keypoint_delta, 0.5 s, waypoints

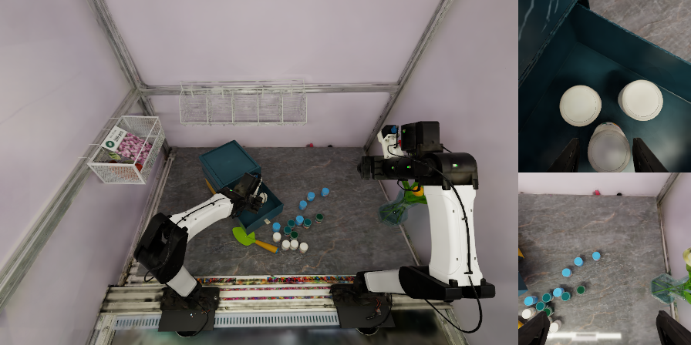R 363 501 421, -1 77 64, 100 0 2, 89. L -21 773 462, 23 84 49, 91 0 -42, 47. Camera 891, 1 78 62, 100 -1 0

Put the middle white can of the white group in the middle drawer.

R500500500500500500500500500 L495450482504504488499504497
